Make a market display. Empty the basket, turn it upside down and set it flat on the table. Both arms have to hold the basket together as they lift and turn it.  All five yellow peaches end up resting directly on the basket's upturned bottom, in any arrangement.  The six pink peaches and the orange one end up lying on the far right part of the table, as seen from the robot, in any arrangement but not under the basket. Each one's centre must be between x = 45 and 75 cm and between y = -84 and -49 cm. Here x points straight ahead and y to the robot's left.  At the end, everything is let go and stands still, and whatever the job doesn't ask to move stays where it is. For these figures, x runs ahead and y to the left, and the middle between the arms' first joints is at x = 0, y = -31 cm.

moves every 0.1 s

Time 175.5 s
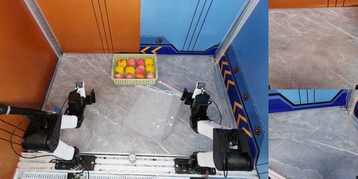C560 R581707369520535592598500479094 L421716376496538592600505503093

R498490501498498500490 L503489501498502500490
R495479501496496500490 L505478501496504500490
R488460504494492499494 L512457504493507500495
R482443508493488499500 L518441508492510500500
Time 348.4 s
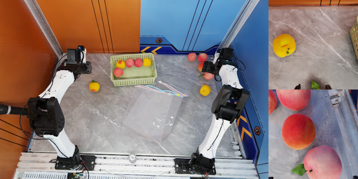C560 R617711410512583555596504473087 L426695405503572569600500496027

R445459491501487510500
R439474492500487509500
R438483494500489508500
R453490493499492507500
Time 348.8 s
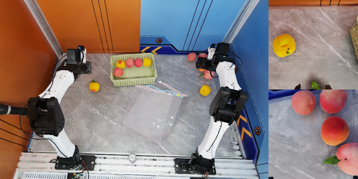C560 R601702411499581558598511486087 L426695405503572569600500496027

R458492491499494507500
R458490492500495507500
R452488492501494507500
R458486495501495506500
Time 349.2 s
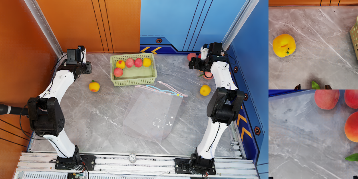C560 R589702410491582557598516492087 L426695405503572569600500496027

R456484496502494506500
R457484497503494507500
R454483496503494507500
R460484496503495506500
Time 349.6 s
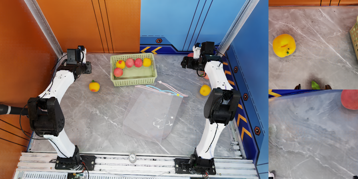C560 R577700411483580557598521499087 L426695405503572569600500496027

R458483496503495506500
R457484496503495507500
R453484496503494507500
R460485496503495506500
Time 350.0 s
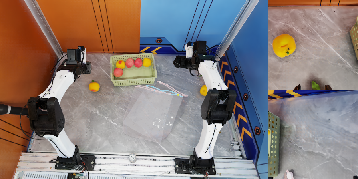C560 R564698411476578558597526505087 L426695405503572569600500496027

R459486496503494506500
R458485496503494507500
R453485496503494507500
R459486496503495506500
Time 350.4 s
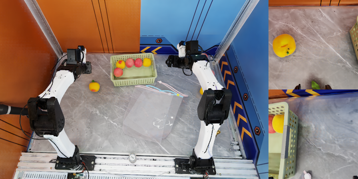C560 R552697411469576557595530512087 L426695405503572569600500496027

R458487495503494507500
R458489496503494507500
R454490496503494508500
R461492496502495506500
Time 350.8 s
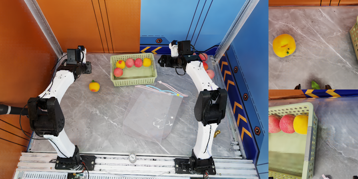C560 R540695411462572557592534519087 L426695405503572569600500496027

R458495495502494506500
R457498495502494507500
R453500496502494507500
R460503496501495506500
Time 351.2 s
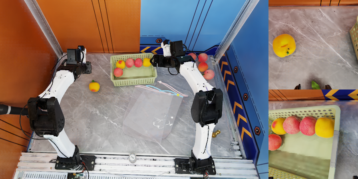C560 R528692411454568557589538526087 L426695405503572569600500496027

R459507496500494506500
R458511497499494506500
R453513497499493506500
R460511497499494505500
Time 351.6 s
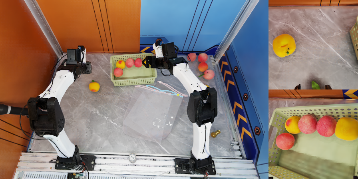C560 R516694410448566554585541532087 L426695405503572569600500496027

R458506498501494506500
R457503500502494507500
R452503501503493508500
R461505501502494507500
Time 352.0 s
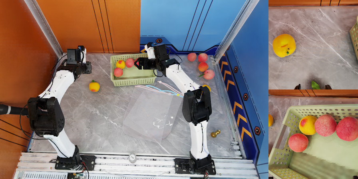C560 R504696409441562552581545538087 L426695405503572569600500496027

R461512500501494506500
R465515502501494506500
R466516504502494506500
R474513502501496505500
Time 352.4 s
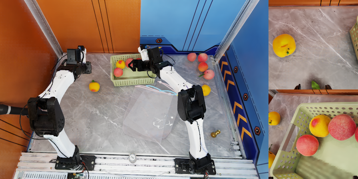C560 R495701410436559549577548543087 L426695405503572569600500496027

R477511501501496505500
R480509502502496505500
R481510503502496505500
R482512502501496504500
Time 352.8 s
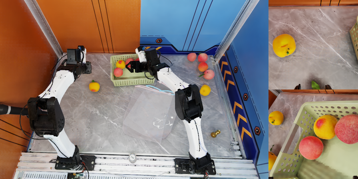C560 R491704411433556548574549545087 L426695405503572569600500496027

R483511500500497503500
R484508500501497503500
R484507500501497503500
R485507500501497503500
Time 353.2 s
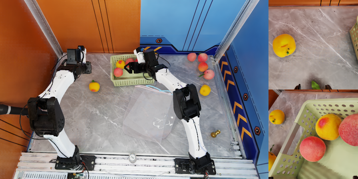C560 R489706411431555548573550547087 L426695405503572569600500496027

R485509500500497503500
R488508499500498502500
R489505499
R491503499
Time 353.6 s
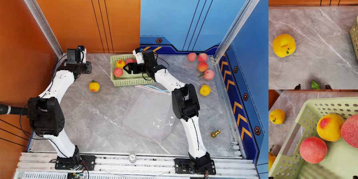C560 R488707412430554547572550548087 L426695405503572569600500496027

R491503499
R492503499
R492504498
R493504498
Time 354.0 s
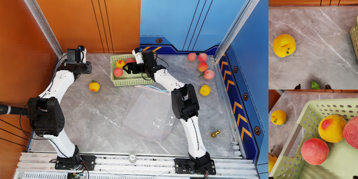C560 R486707412430554547571551549087 L426695405503572569600500496027

R496504498
R498502499
hold
hold
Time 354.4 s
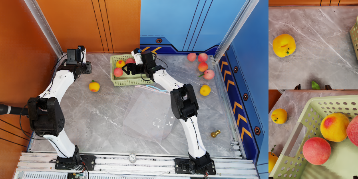C560 R485708411429553546571551549087 L426695405503572569600500496027

hold
hold
R493507506499500500495
R484514511499501499495
R475523516498501498492
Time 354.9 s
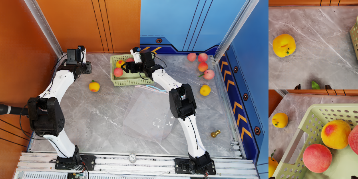C560 R482708415428551547570551550082 L426695405503572569600500496027

R472532514496501496492
R481528508495502496494
R487528506495503495500
R491525505495504495500
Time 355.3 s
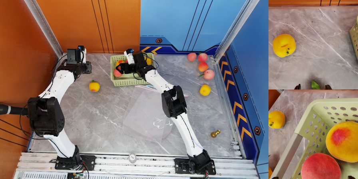C560 R473716419428552546570551550075 L426695405503572569600500496027

R492519508497504496500
R494522503497503496500
R495524499496502496500
R496523498496502496500
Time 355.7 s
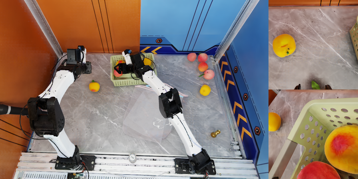C560 R470720421429553547570551549075 L426695405503572569600500496027

R498517499497502497500
R500515498497502497500
R500513498498502497500
R499513499498502497500
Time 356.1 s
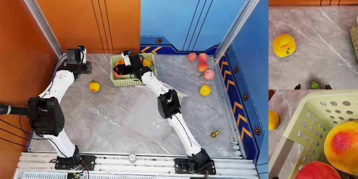C560 R469722421429554546571551549075 L426695405503572569600500496027

R498516499498502497500
R497517499498502497500
R500516498498502497500
R501512498498502497500
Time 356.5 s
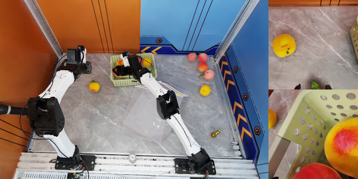C560 R467725421429554546571551549075 L426695405503572569600500496027

R503508499498502497500
R503507499498502497500
R503507499498502498500
R503507499498502498500
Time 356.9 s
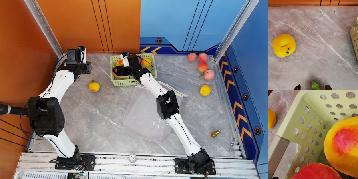C560 R467725421430554546571551548075 L426695405503572569600500496027

R503507499498502498500
R502505499
R501503499
R501502498
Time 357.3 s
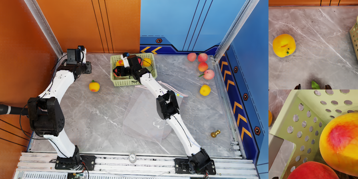C560 R468727421431556547573550546075 L426695405503572569600500496027

R500502498
hold
R499493501
R499493501
R499493501
R499493501
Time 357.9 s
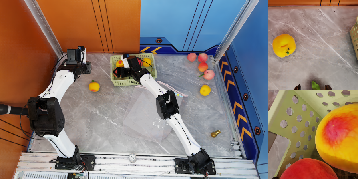C560 R468729420432557546573550546075 L426695405503572569600500496027

R499493501
R499494501
R499494501
R500496501
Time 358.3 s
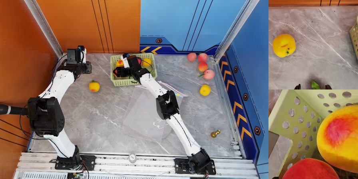C560 R468728420432557546573551546075 L426695405503572569600500496027

R500496501
R500496501
R500496501
R499497501
R500497501
R500497501
R500497501
R500496500
R500496501
R500496500
R500496500501499500495
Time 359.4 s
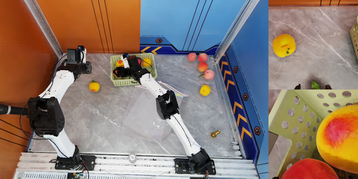C560 R468728420432557546573551546074 L426695405503572569600500496027

R500496500501499500495
R500497501501500500492
R500498500500500500492
R500498500500500500492
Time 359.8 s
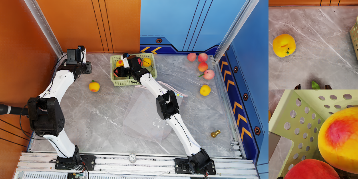C560 R468728420432556546573551546064 L426695405503572569600500496027

R500499500500500500492
R500500500500500500492
R500499500500499500492
R500500500500500500492
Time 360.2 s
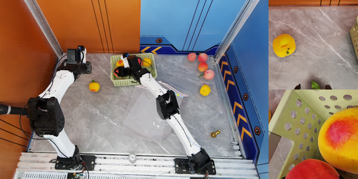C560 R468727420432556547573551546055 L426695405503572569600500496027

R500500500500500500492
R500501500500499500492
R500502500500500500495
R500501500500499500495
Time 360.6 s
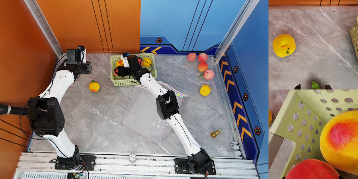C560 R468727420432556547573550546054 L426695405503572569600500496027

R499503499500499500506
R500503500
R500504499
R500504500
R500504500
R500503500
R500503500
R500504500
R500504500
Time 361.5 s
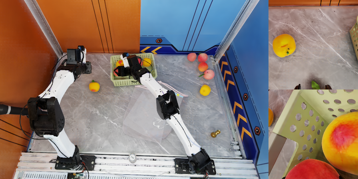C560 R468726420431556546572550547054 L426695405503572569600500496027

R500504500
R500504499
R501505500
R501505499
R501505499
R500505499
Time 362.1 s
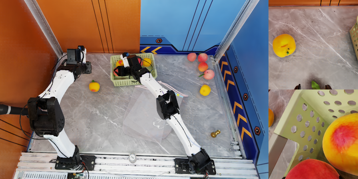C560 R468726420431555546572550547054 L426695405503572569600500496027

R500505499
R501504500
R501504500
R501503500
hold
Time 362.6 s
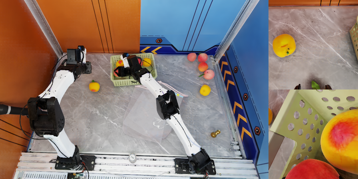C560 R468727420431556546572550547054 L426695405503572569600500496027

hold
hold
hold
R500492498 L500500500500500500540
R501483496 L500500500500500500540
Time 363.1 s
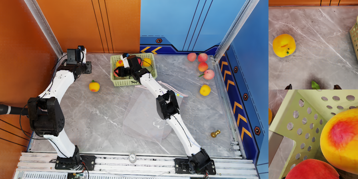C560 R468728420431556546572550547054 L426695405503572569600500496056

R502472494 L500500500500500500536
R503460492 L500500500500500500516
R504450492 L500500500500500500508
R503442493
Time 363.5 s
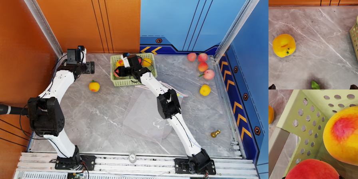C560 R469724418432557545573551546054 L426695405503572569600500496081

R503435493503501501500
R504432492503502501500
R504437493503502500500
R505435493504505500500
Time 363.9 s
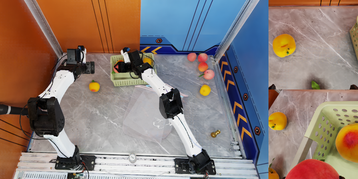C560 R470711417432557546573550546054 L426695405503572569600500496081

R506433493506507499500
R507437492505507499500
R517440495504509497500
R529448498503511495500
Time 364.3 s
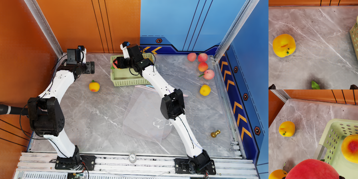C560 R471698415435556551576547546054 L426695405503572569600500496081

R534456500502511494500
R541464502500511493500 L508500502500501502500
R550473506499511492500 L515500504500503504500
R557484509497511490500 L521500507500505506500
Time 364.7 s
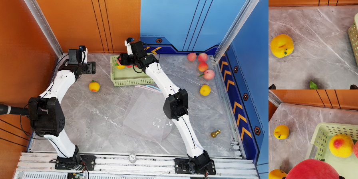C560 R480691416442560556582542539054 L428695405503572569600501494081

R547487507498509491500 L517500507500504505500
R545488505499508492500 L521501509499505507500
R544484503501507493500 L526502511499506510500
R549481503502507494500 L534502514499508512500
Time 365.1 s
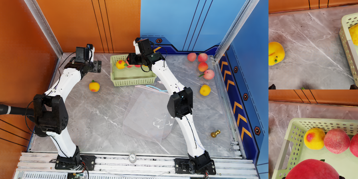C560 R493695418452568556588537531054 L437695408503572569599507488081

R540476504504506496500 L528503509499507510500
R542475509506507496500 L527504508498507511500
R542477510506507496500 L527503510498507513500
R546481509505508495500 L533502514499508514500
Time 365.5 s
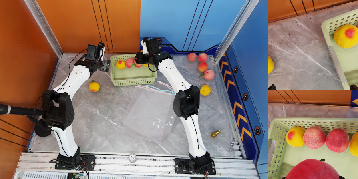C560 R505696419458570558591533526054 L448694412503572570596516479081

R539479508505507496500 L527504510498506512500
R541478509506507496500 L529507507497507512500
R543478509506507495500 L528507509497507513500
R547479509506507494500 L532507512498508515500
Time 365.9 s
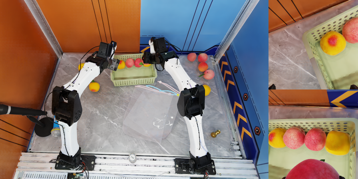C560 R517697421465572560594529520054 L460694416502572570592526470081

R539478508506506495500 L522508509498506513500
R541479508506507495500 L522515507497507513500
R542479507506507495500 L519520508497507514500
R546480508505507494500 L521523512498508515500
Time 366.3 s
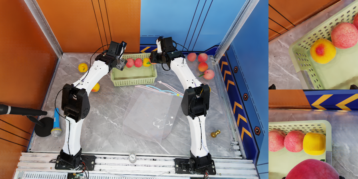C560 R528698423472573562596524515054 L470697419501572570586535463081

R539478507505506495500 L514521509498506512500
R542479508505507495500 L512524508498507512500
R542480506505507494500 L511526509498507512500
R546482506505507494500 L512529513499508512500
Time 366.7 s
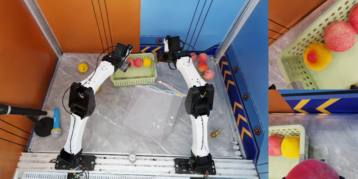C560 R540699426479574564598519510054 L475705422499573569579543456081

R540481505504507495500 L509525510499506510500
R542480506505507494500 L505517506499504507500
R543480507505507494500 L502504504501502504500
R546481508505507493500 L500496504502501503500
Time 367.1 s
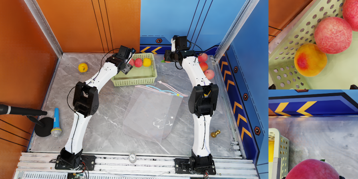C560 R552699427486574566599515504054 L476711423497574567574546451081

R539481506504507494500 L500496503
R541483507504507494500 L500497503
R542484508504507494500 L500497503
R546486509504507493500
